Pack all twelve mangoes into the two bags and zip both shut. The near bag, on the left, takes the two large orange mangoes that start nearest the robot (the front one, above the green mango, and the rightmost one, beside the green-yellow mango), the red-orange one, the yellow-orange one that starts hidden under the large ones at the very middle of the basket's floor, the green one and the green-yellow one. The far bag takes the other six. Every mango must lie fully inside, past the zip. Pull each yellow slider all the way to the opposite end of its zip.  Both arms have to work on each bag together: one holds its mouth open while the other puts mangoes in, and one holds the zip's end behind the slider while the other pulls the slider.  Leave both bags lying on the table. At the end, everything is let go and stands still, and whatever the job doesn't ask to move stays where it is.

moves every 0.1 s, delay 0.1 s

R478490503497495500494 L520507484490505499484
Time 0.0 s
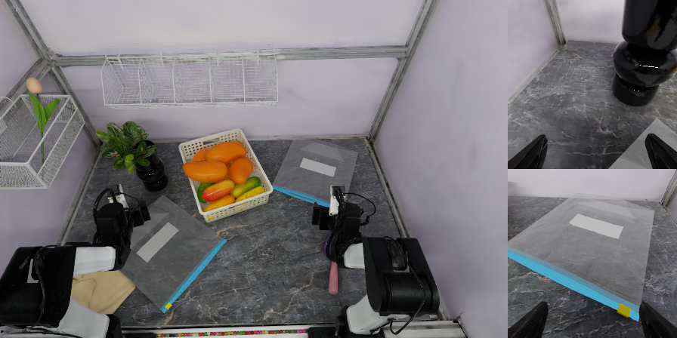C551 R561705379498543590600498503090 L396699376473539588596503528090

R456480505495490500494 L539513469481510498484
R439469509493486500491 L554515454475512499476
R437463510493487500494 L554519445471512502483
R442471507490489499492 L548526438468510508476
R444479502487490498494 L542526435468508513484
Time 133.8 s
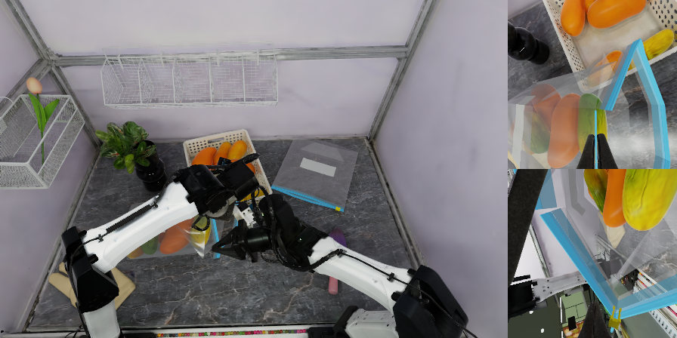C551 R473668322405531493531595491000 L470666354481584551595530487001

hold
hold
R508497500500500500515
R514496500500500500515
R518494499500499500511
R516493498
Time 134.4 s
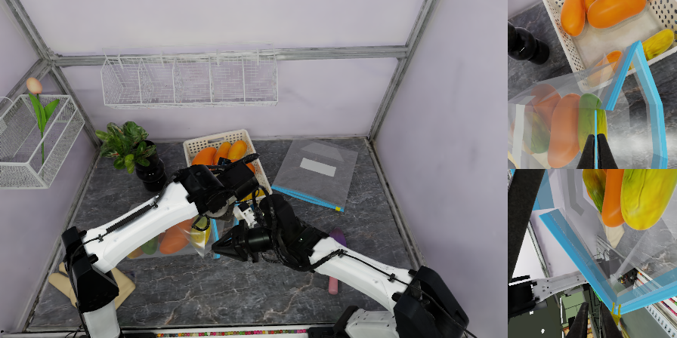C551 R475668323405531494532594490014 L470666354481584551595530487001

R514493496501498500516
R512495495501497500516
R513494496501498500508
R514493497
R513493496
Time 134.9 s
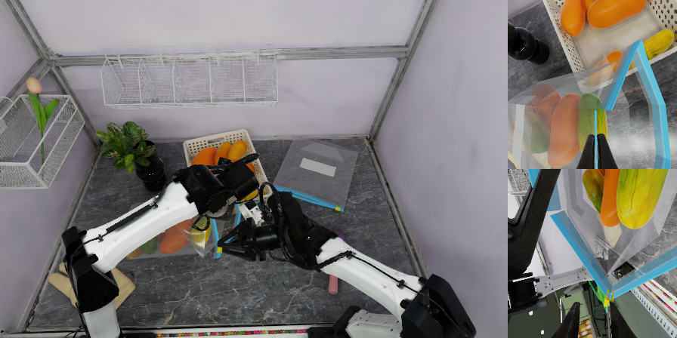C551 R479667323405531494532594490029 L470666354481584551595530487001

R513492496
R511493495500497501500
R508494496500497501500
R505494495501497501500
R504493496501498501500
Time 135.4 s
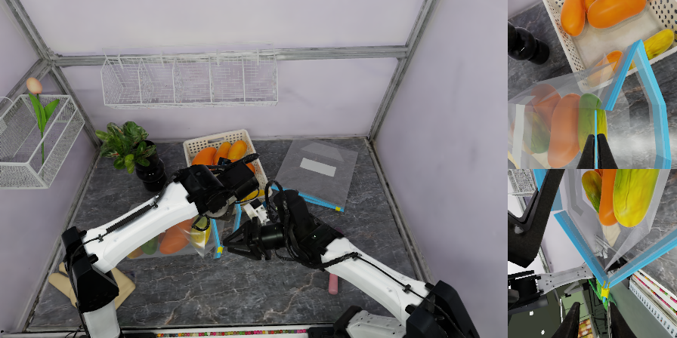C551 R482667323405532494532594490029 L470666354481584551595530487001

R503493496
R503493497
R503493498
R502495499
R501496500
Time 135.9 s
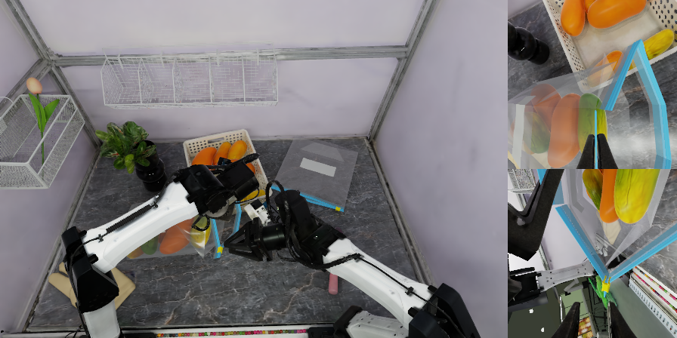C551 R483666322405531493532594490029 L470666354481584551595530487001

R500496500
R499496501
R499496501
R499497501
hold
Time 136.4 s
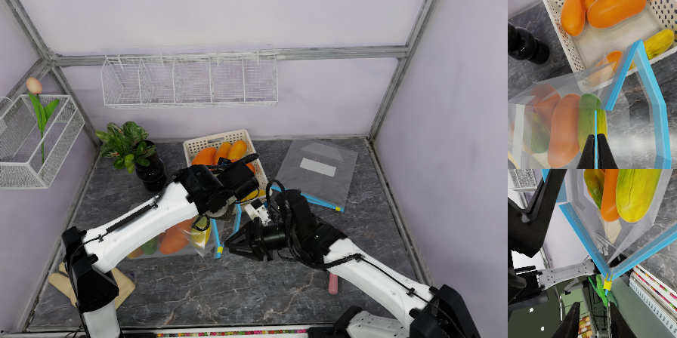C551 R483665322405531492532594491029 L470666354481584551595530487001

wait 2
R498504502500500493500
R496509504499499486500
R494514505499499482500
R493526504497500479500
R498530499496501482500
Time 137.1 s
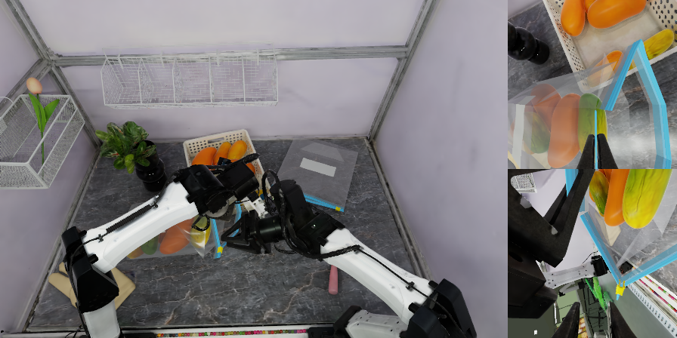C551 R480663325409540492540591493029 L470666354481584551595530487001

R498529498496501487500
R497523499497501491500
R494519500498501493500
R492518500499501494500
R492515501499501496500
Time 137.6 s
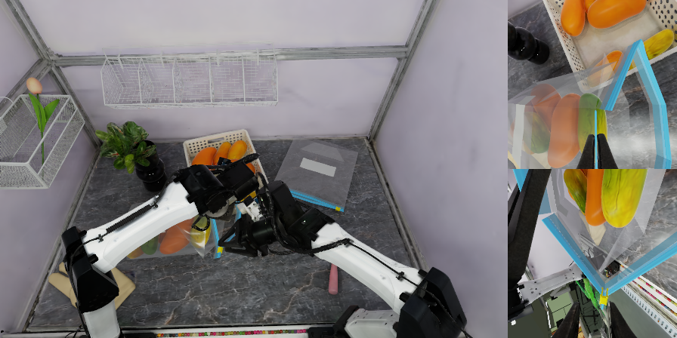C551 R479669324413548490549587491029 L470666354481584551595530487001

R491514501499502497500
R492512503499502497500
R494511503499502497470
R496511503499502497470
R497509504499502498490
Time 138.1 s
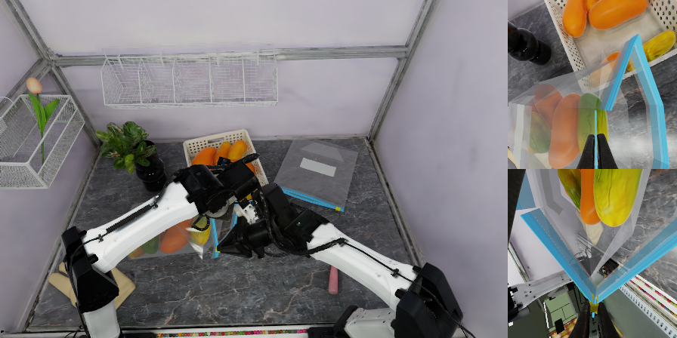C551 R477670323413549490550586491007 L470666354480583552594531488001

R497509504500502498494 L501501498
R498509504500502498494 L501501498
R498508503499502498494 L502501498
R500508502 L503501498
R500508502 L504502497
